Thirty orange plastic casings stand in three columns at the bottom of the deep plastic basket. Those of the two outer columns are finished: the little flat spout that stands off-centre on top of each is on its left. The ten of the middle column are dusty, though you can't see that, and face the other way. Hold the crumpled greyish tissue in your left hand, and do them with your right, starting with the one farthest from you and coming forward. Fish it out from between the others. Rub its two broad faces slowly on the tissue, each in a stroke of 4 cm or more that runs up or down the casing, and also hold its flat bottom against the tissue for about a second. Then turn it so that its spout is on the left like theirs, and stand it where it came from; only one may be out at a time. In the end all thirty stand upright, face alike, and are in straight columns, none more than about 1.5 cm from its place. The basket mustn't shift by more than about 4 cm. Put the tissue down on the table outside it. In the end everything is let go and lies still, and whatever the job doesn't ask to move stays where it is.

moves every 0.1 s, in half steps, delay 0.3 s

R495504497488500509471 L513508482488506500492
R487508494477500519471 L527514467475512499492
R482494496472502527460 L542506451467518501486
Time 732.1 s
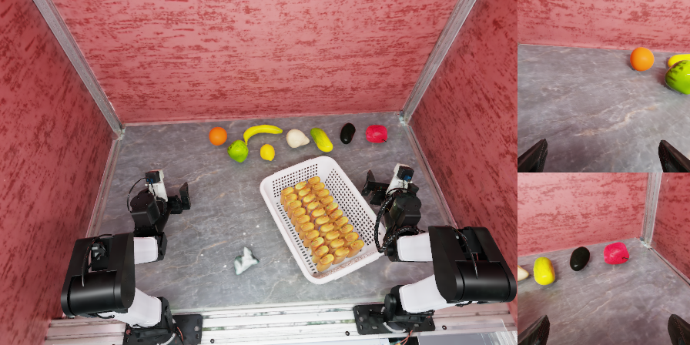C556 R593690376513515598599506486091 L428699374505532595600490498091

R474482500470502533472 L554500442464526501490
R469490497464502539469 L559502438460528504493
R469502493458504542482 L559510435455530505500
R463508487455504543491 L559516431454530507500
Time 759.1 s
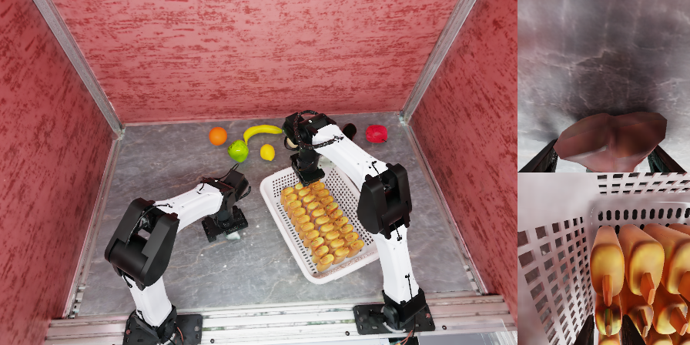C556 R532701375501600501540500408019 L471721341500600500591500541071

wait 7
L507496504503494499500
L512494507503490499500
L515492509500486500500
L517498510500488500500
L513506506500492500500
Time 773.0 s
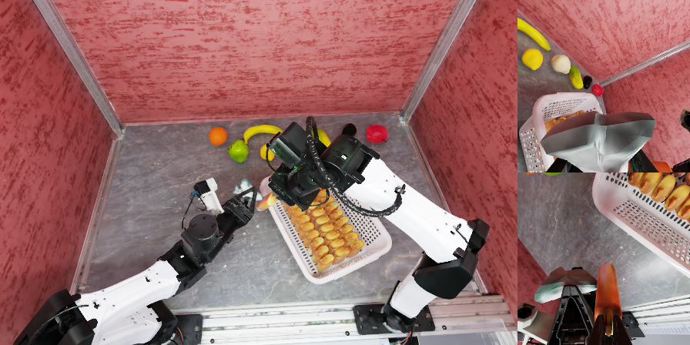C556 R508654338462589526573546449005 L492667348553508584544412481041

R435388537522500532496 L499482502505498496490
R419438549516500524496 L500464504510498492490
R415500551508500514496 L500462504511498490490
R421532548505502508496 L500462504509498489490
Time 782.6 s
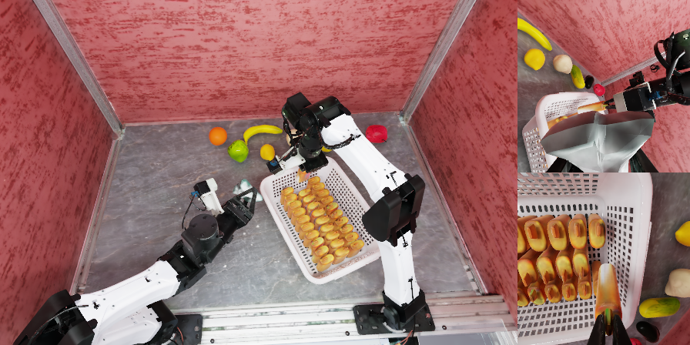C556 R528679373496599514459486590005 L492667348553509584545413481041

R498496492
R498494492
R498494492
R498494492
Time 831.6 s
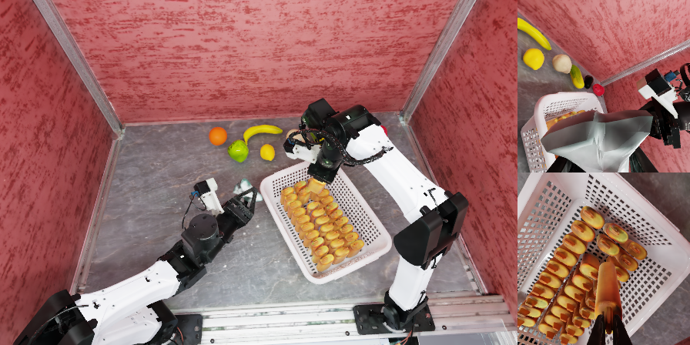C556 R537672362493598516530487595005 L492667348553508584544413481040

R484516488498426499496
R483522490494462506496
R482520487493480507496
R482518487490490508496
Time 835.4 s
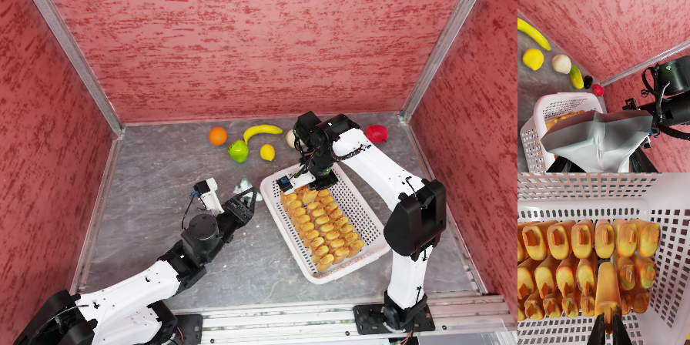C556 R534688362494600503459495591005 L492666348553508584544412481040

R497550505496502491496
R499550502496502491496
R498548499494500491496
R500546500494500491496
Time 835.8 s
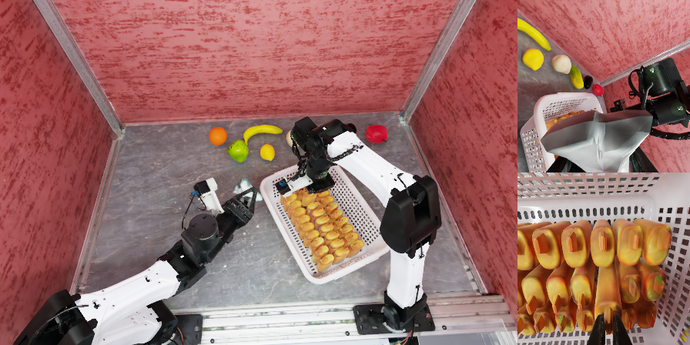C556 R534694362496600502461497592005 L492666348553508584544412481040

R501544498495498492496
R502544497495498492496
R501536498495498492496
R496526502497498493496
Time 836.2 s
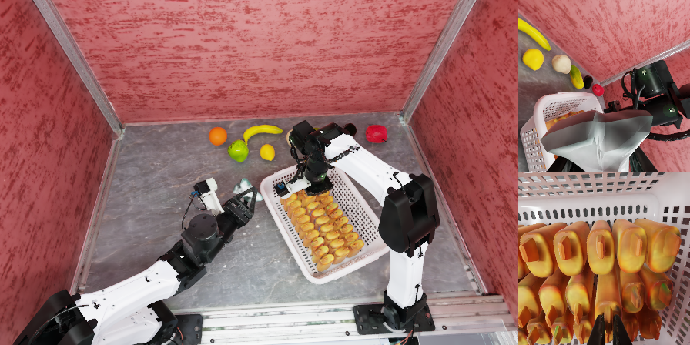C556 R533697363496600501462497592005 L492666348553508584544412481040

R496522502496498495496
R497522501496498495496
R498522499496498495496
R498520499496498495496
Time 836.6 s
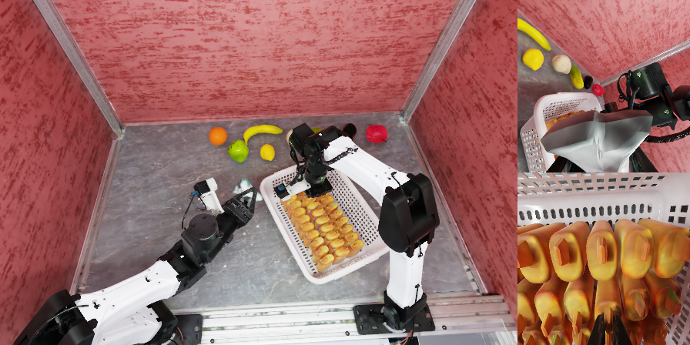C556 R533699362497600501462498592005 L492666348553508584544412481040

R498520499496498495496
R500518500496498495496
R500512500
hold
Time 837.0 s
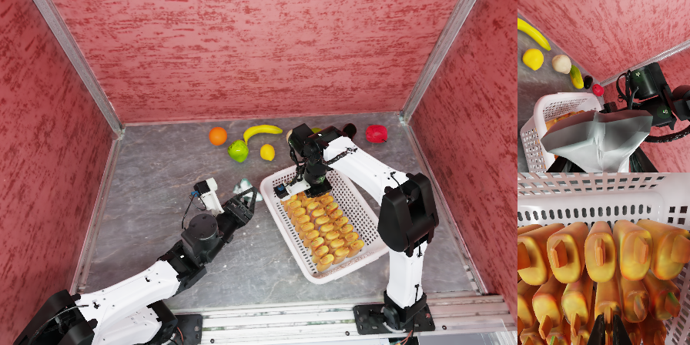C556 R533700363497600501462498592005 L492666348553508584544412481040

hold
hold
hold
R502500501501500498515
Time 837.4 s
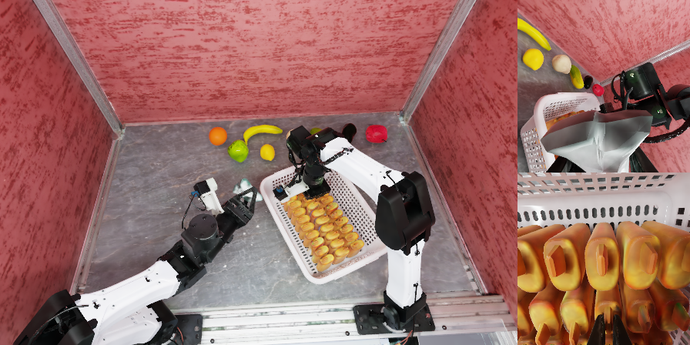C556 R533701362499600500461500592005 L492666348553508584544412481040

R502500501501500498515
R500500500500500500511
hold
R498496499
R498496499
R499476497
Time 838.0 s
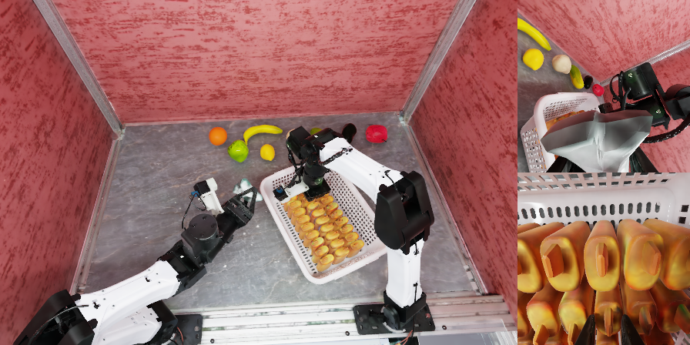C556 R534702363500600499461500592018 L492666348553508584544412481040

R500456496
R508438491505500503500
R517430484509498505500
R533452469505496503500
R542472462505494503500
R540490466502494501500
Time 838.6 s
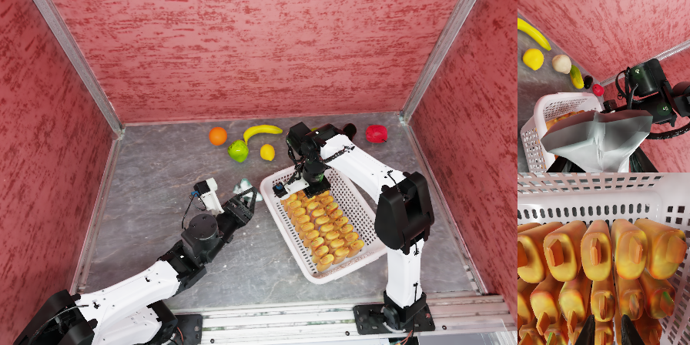C556 R533697363499600501461498592018 L492666348553508584544412481040

R525512482500494500500
R512518500500498500500
R508522502
R508522502498500499500
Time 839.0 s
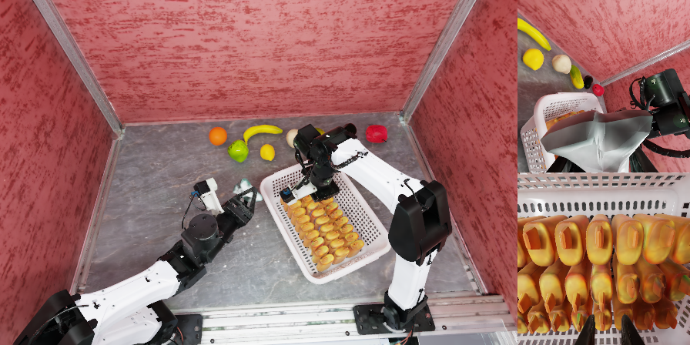C556 R537695357498600502458498591018 L492666348553508584544412481040

R509524501
R510524499497500498500
R511528497
R512530496495500497500
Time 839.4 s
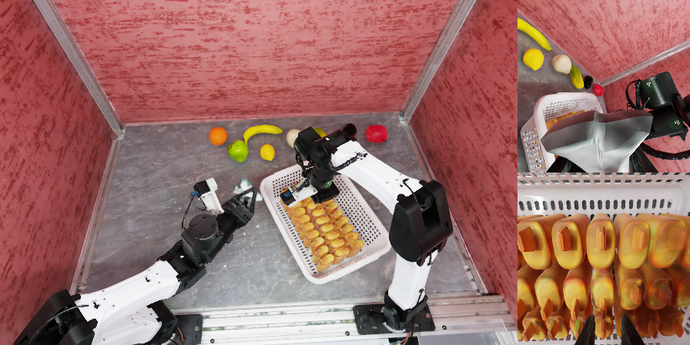C556 R537697358498600502458497591018 L492666348553508584544412481040

R511528497
R511522497
R510516499
R510512499
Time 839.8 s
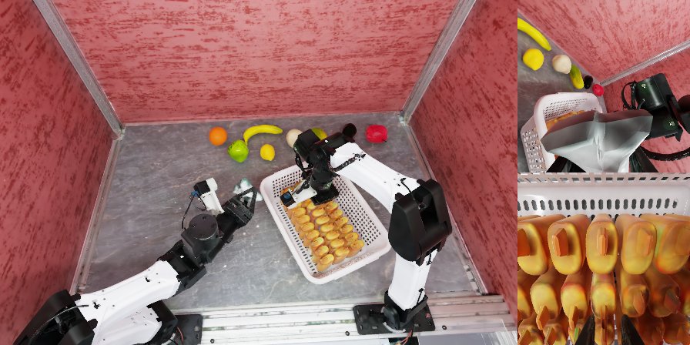C556 R537700357499600501458499591018 L492666348553508584544412481040

R511510497
R509510496
R509510496
R508508498
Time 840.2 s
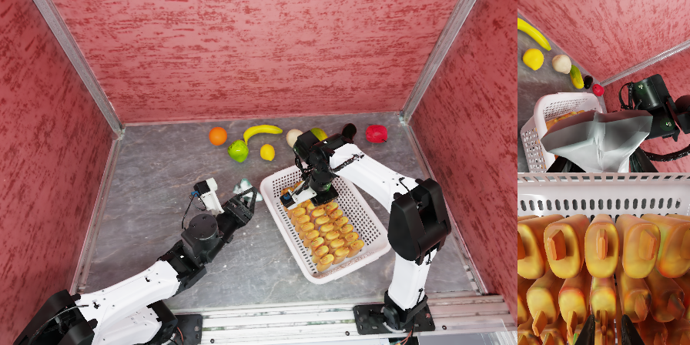C556 R537700357499600501458498591018 L492666348553508584544412481040

R507506500
R504504500
hold
hold
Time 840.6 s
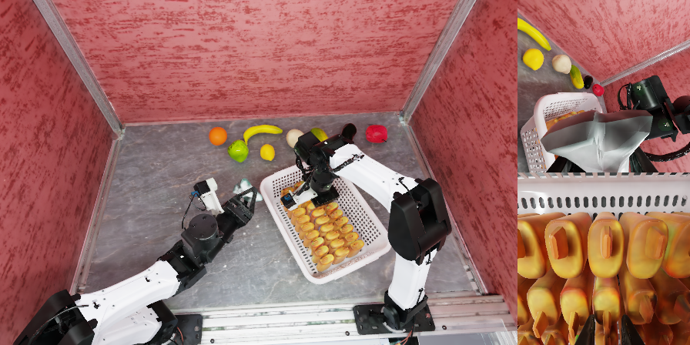C556 R538701357499600500458500591018 L492666348553508584544412481040

hold
hold
R498500499500500500481
R498500499500500500481
R498500499500500500495
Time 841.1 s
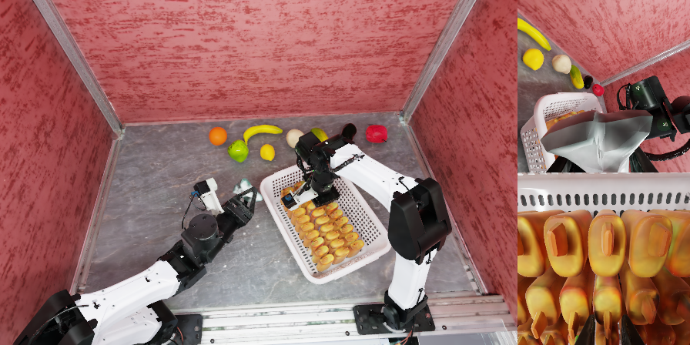C556 R539701357500600500458500591018 L492666348553508584544412481040

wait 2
R499480497
R502458497503500502496
R504436493
R503416495
R503402495
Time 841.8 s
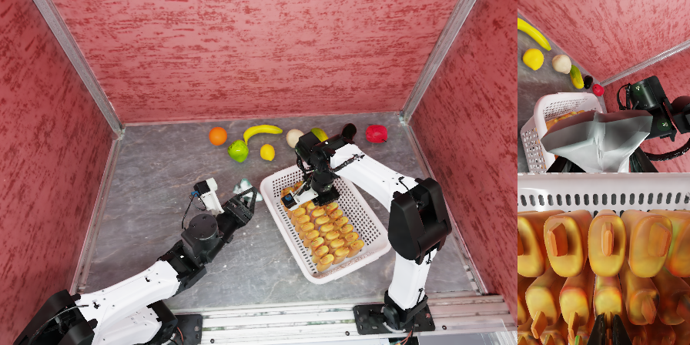C556 R539701357500600499458501591005 L492666348553508584544412481040

R505396491
R509390485505500503496
R511386481507500504496
R510374476517498510496
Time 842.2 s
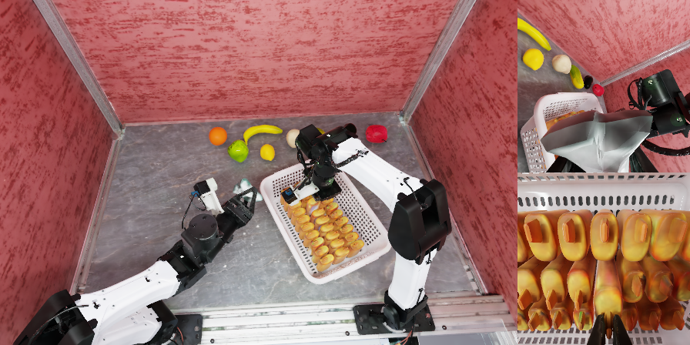C556 R538692358499600501458499591005 L492666348553508584544412481040

R508364472529496518496
R488380469536488525496
R466400475542480528496
R438436483542472528496
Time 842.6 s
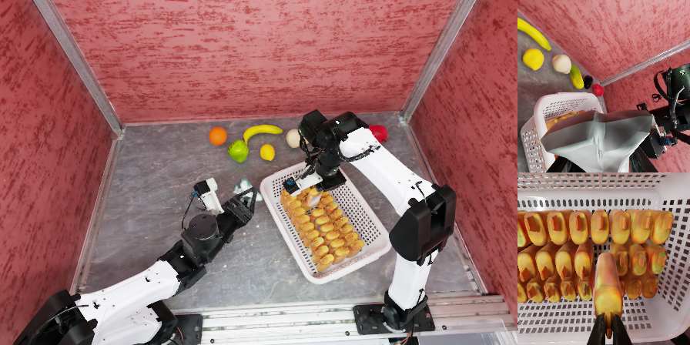C556 R538677357496600506458492590005 L492666348553508584544412481040

R417466494540468527496
R408478500540466527496
R406474504542466531496
R404468495544464532496
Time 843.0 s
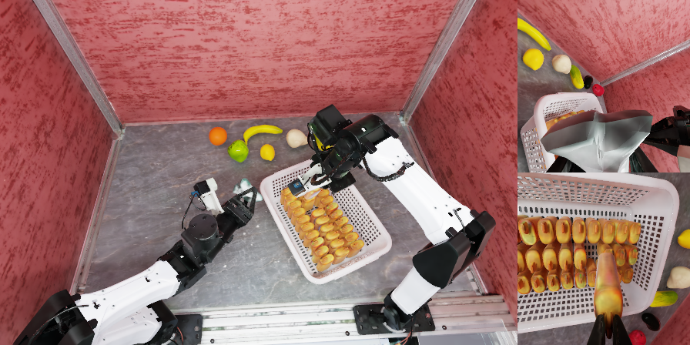C556 R534667352484596522450473582005 L492666348553508584544412481040

R401464489541462532496
R409468477533464527496
R421472475524468522496
R437476473517474518496
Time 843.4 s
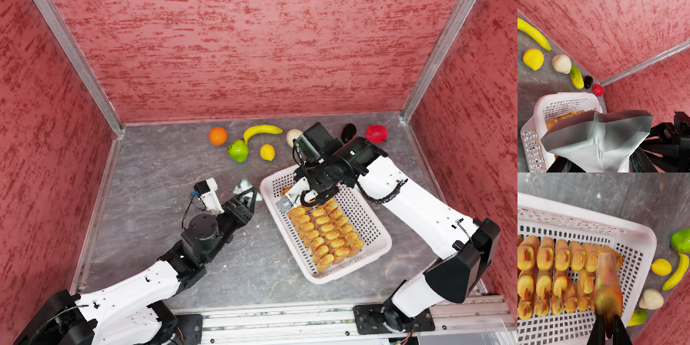C556 R521670348471591530439458567005 L492666348553508584544412481040

R451476477514478516496
R460474480512484515496
R464464485509488515496
R468458487508492514496
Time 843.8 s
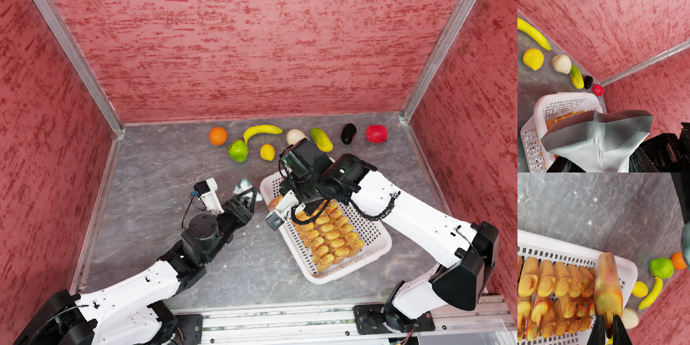C556 R512672344464588530431453555005 L492666348553508584544412481040

R469456490508492514496
R467454492508494514496
R466452494506494513496
R467456492505496510496
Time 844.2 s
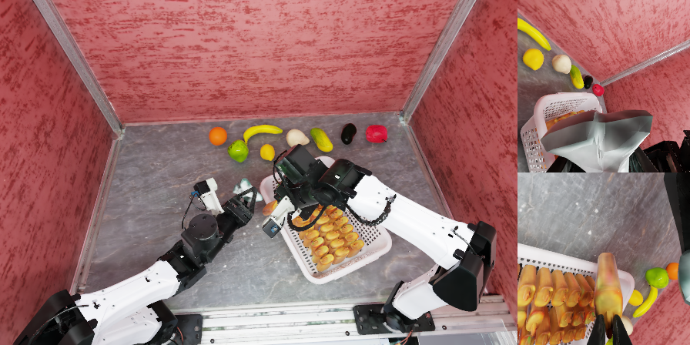C556 R510673341462588529429452552005 L492666348553508584544412481040

R471462494504496509496
R480470495504498509496
R487472499504500509496
R487472499504500509496
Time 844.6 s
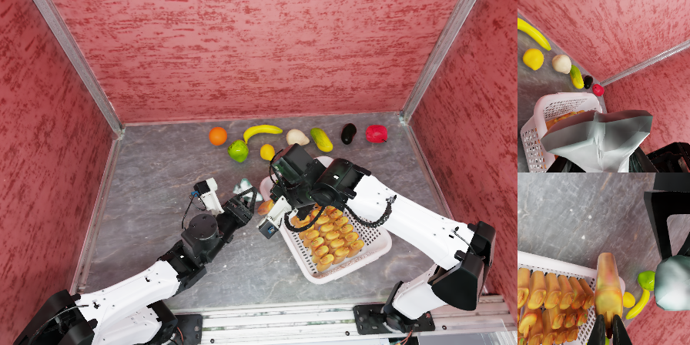C556 R506670340460587529428450549005 L492666348553508584544412481040

R487472499504500509496
R487472499504500509496
R488474500504500509496
R491480499503502507496
R494486501
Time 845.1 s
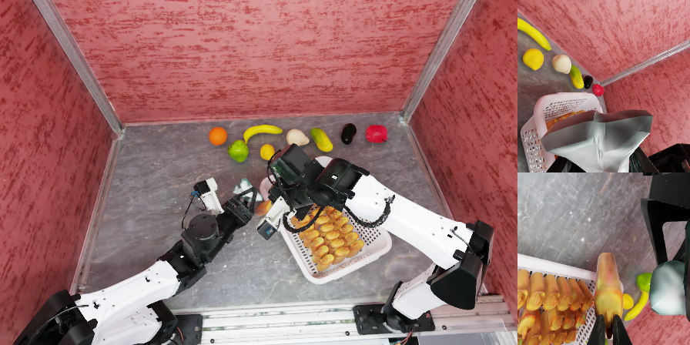C556 R506669340459586530428450549005 L492666348553508584544412481040

R496488500
R499490502
R499494502
R499494502
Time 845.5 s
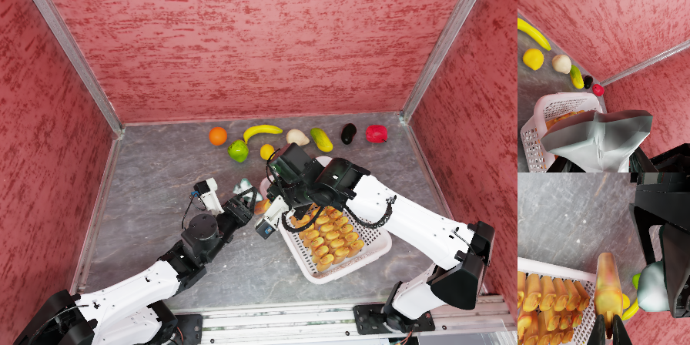C556 R505667340458586530430448549005 L492666348553508584544412481040

R499494502
R499494502
R500496500
hold
hold
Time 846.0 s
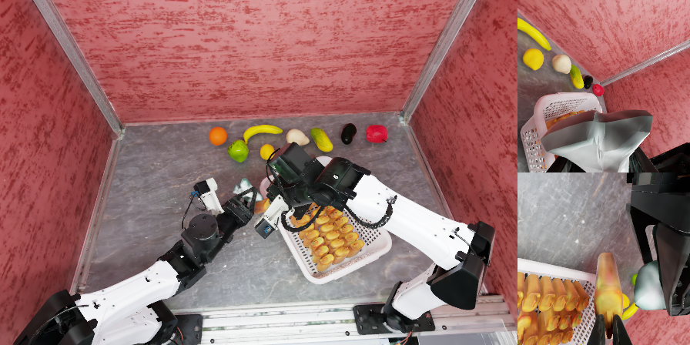C556 R504667340458585530430448549005 L492666348553508584544412481040

hold
hold
hold
hold
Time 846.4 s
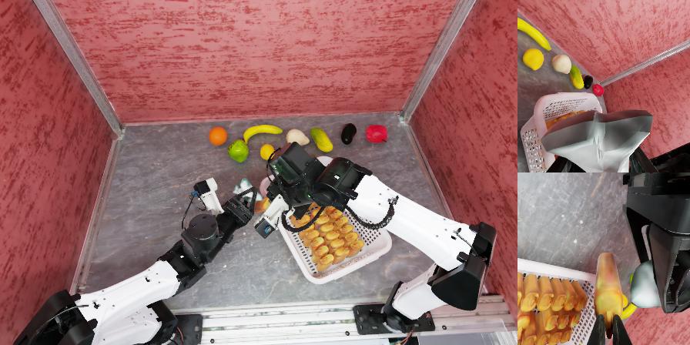C556 R504666340457585531430447548005 L492666348553508584544412481040

R492494509
R482486515501498498496
R473478521
R469488523500496496496
R478488517 L504508498
R488484509 L508510495
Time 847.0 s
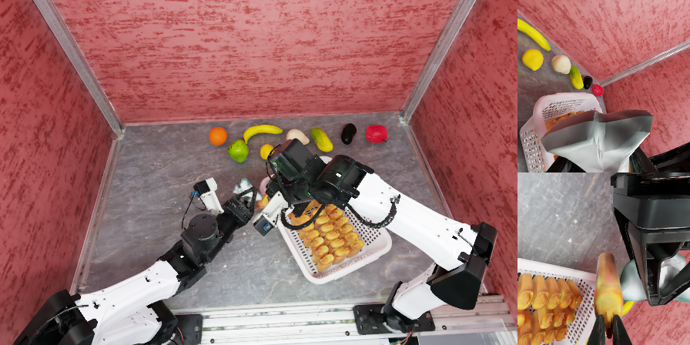C556 R503662341456584532431446548005 L492665348552506585543412480040

R493476503503496502496 L509508494
R496472502502496504496 L509510494496504502490
R497468501504496505496 L508512495496504502490
R497468501504496505496 L507512497495502504490
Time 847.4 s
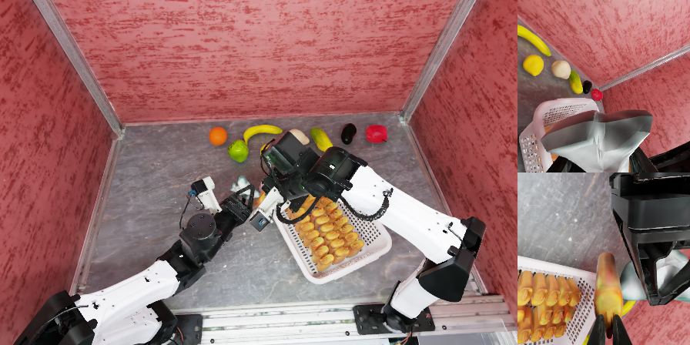C556 R502661342459586530430449549005 L491665349551506586543412480040

R497464501506496506496 L504512498
R499460502506496506496 L503512499
R499456502506496509496 L500510500
R499454502508496510496 L500508500
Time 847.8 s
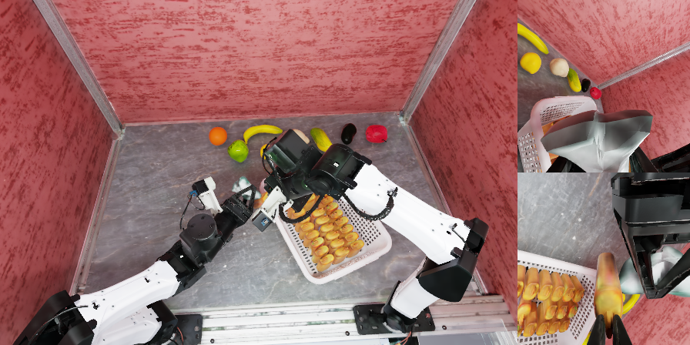C556 R504659340460587529429451550005 L492665348552506585543412480040

R499454502508496510496 L499506502
R499450502508496510496
R502446501510496511496
R502446501510496511496
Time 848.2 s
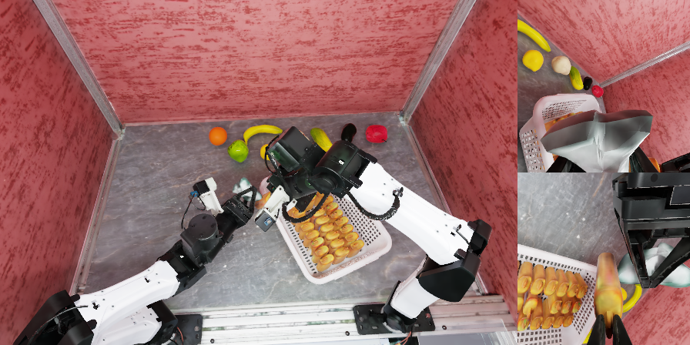C556 R506657339461588528428452550005 L492666348552508585544412481040

R510452495509496512496
R518456490509496512496
R513432494515496518496
R504416498517496522496
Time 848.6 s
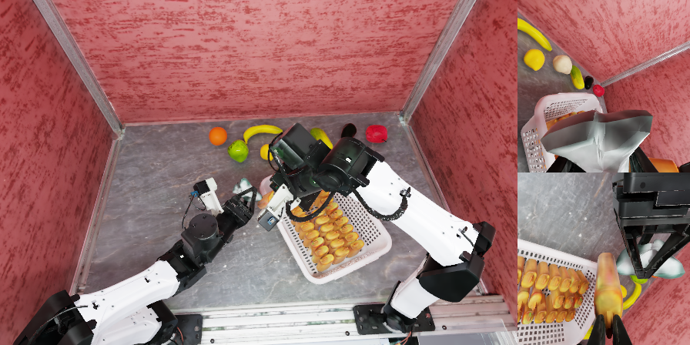C556 R508653338461588528428452550005 L492666348552509585544412481040

R460408523518496525496 L499490502
R425414546517496522496 L499476502509500494490
R409462557513496517496 L499474502510500492490
R409520557505496508496 L499474502510500492490
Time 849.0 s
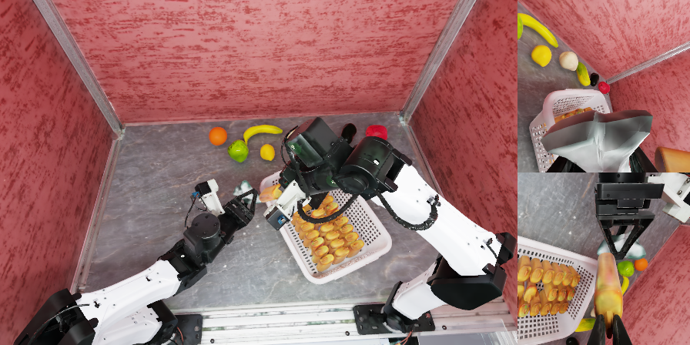C556 R509639337451579536435439545005 L492670348552513584547413484040

R417552552502498504496 L497478501509498494490
R423562549 L497486501505498496490
R427574547504498505496 L497494501
R435582545
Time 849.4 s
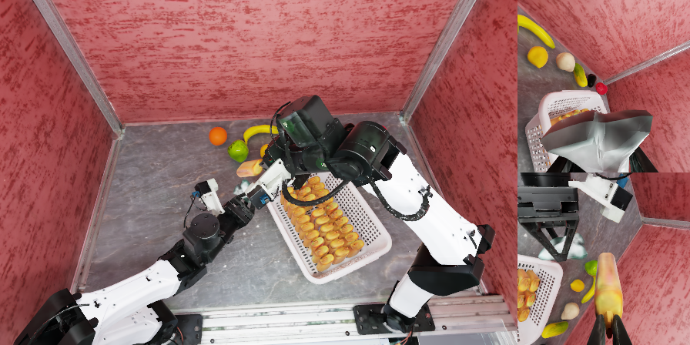C556 R496633345443571541441429539005 L492667348553509584545412482040

R459584529
R484582511500500500496
R505564496
R516526489501500503496
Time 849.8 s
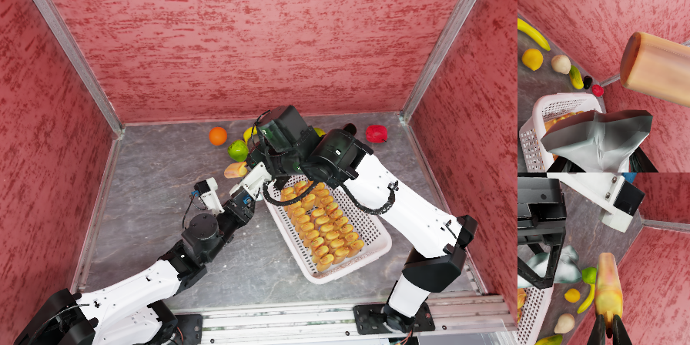C556 R489643350442570541441429538005 L492666348553508585544412481040

R523506486 L499488502
R524502484 L495488504
R523502486496500495496 L497490505
R523502486494500494496 L498492503
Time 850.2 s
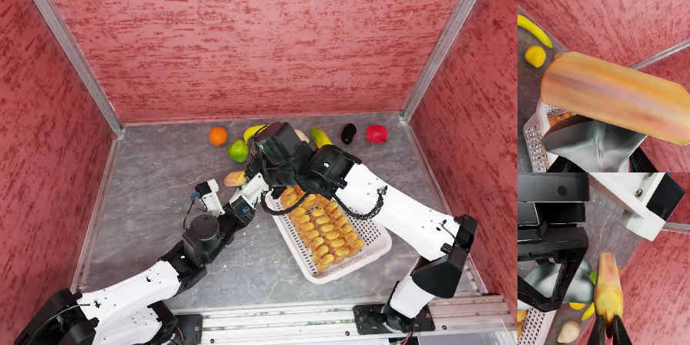C556 R490650349441570542442428538005 L493668347554509584545413481040

R524504484495500492496 L498496503
R527500483495500492496 L498496503
R530494481494500491496 L498496503
R533492480494500491496 L498496503
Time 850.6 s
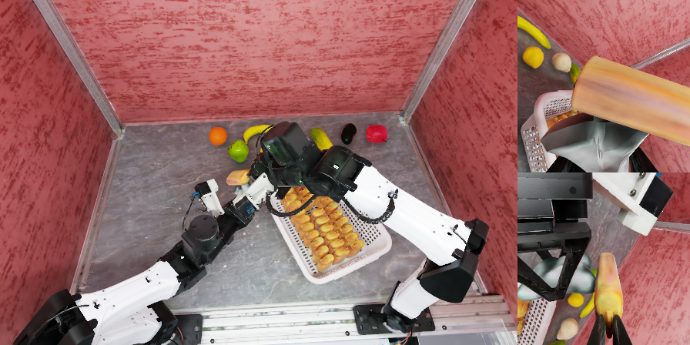C556 R491648348441568542443427537005 L493667347554508584544413480040

R532492478494500491496 L498496503
R531494479495500492496
R533496480494500491496
R533496480494500491496
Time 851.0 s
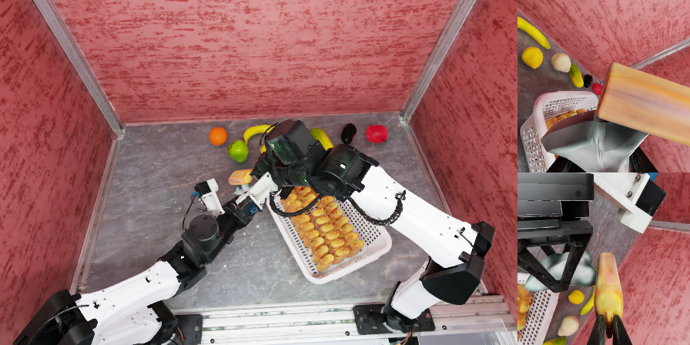C556 R494645346441568542443427537005 L493667347554508584544412480040

R534496479492500490496
R535494477491500488496
R537486478487500483496
R534478479483500478496
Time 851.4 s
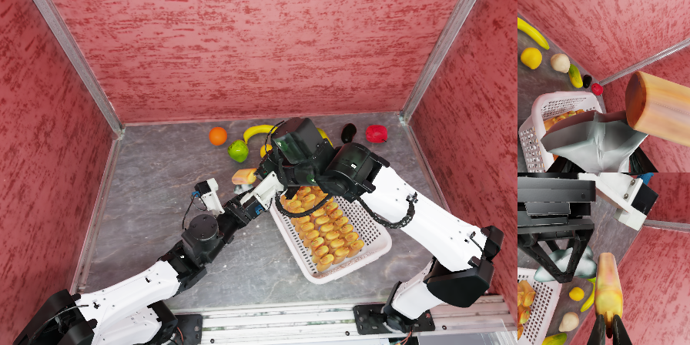C556 R496641344441568542443427537005 L493666348554508584544412480040

R516498493483500478496
R500534504483500478496 L508504495
R494566510482500475496 L508504495
R491560511486500480496 L508504495
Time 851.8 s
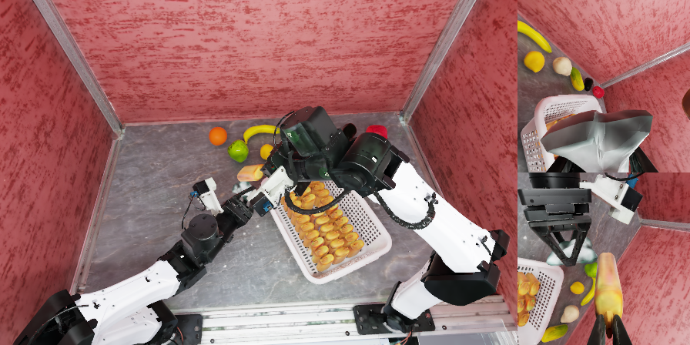C556 R499630341441569542442427538005 L492666348551508585544412481040

R490540513491500488496 L508504495
R491530511495500492496 L507504497
R491528511495500492496 L504504498
R489534514495500492496 L504504498
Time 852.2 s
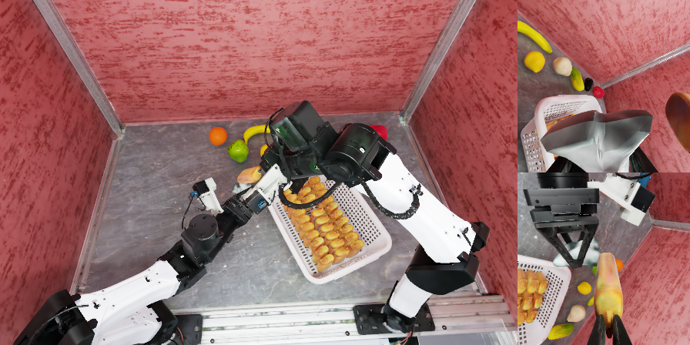C556 R498637342447576538437435542005 L492666348551508585544412481040

R486534515495500492496 L504502498
R487532513497500493496 L503504499
R490528513 L503504499
R491526511
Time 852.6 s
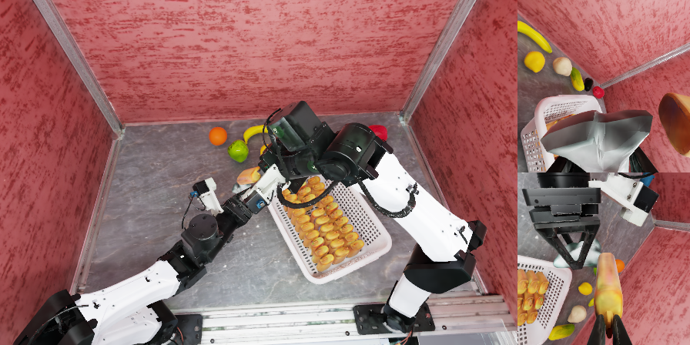C556 R498637343447576537436435542005 L492666348551508585544412481040

R492528509496500495496
R494528510496500495496
R495526509496500495496
R495518509
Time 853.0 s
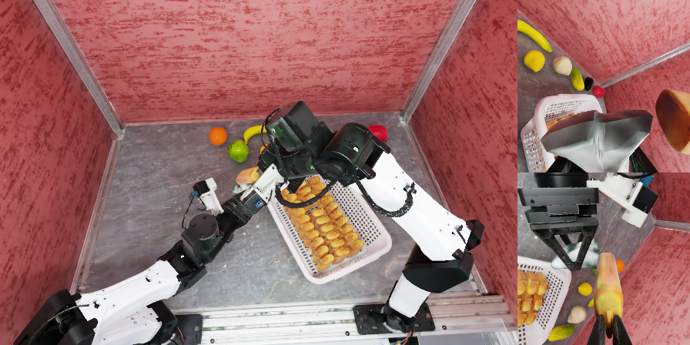C556 R497638343447576537436435542005 L492666348552508585544412481040

R497510505
R499506502
R497504501 L501496498
R498504499 L501496498
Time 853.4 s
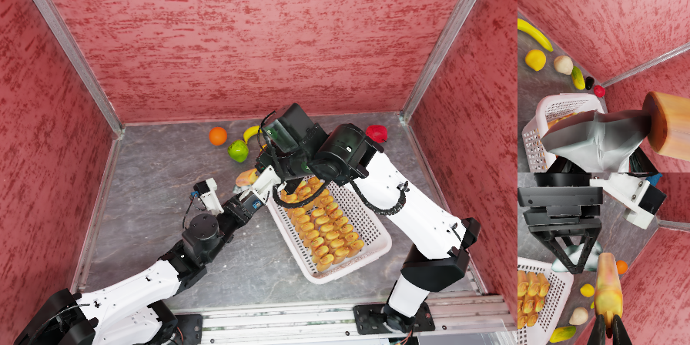C556 R496640344449578537435437543005 L492667348552509585545412482040

R498504499 L501496498
R498504499 L501494498
R498504499 L501494498
R498504499 L501494498
L501494498
L501494498
L501494498
R514488492 L501494498
R527474486499500502496 L501492498
R557480488490514501496 L500494500
R586486489479528499496 L500494500
R582486489482526498496 L498494499
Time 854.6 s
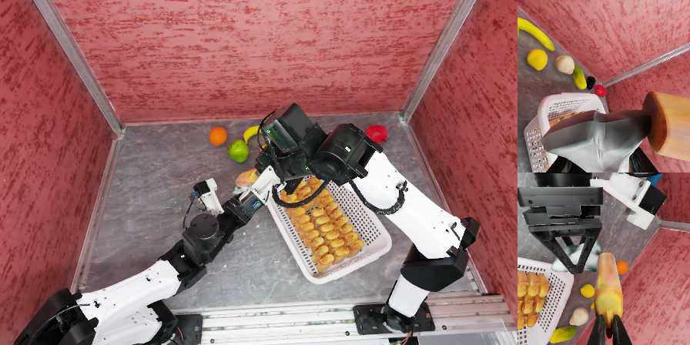C556 R496641344448578536435437543005 L492667348552509585545412482040

R584506493481528493496 L497498501
R579526494481526489496 L497504501
R576534495480526487496 L496512502
R580540500479528485496 L496512502
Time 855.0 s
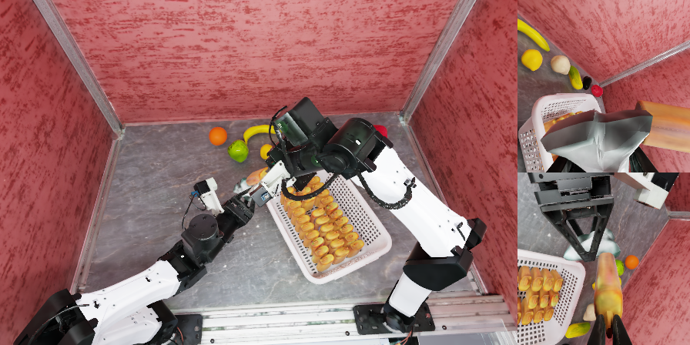C556 R504642346453581534439442554005 L492665348553506585543412479040

R579536501479528485496 L496512502
R575532499481528486496 L496512502
R577534500481528486496 L496512502
R577540500480528483496 L499512502
